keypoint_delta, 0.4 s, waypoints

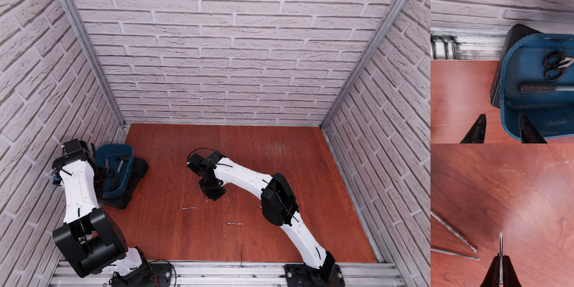R 11 848 394, 2 100 -2, 63 -3 -77, 2. L -409 721 354, -21 97 13, -2 -13 99, 36. Camera 887, 2 78 63, 100 -3 0

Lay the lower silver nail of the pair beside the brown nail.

R650484522497499494499500509 L500500500
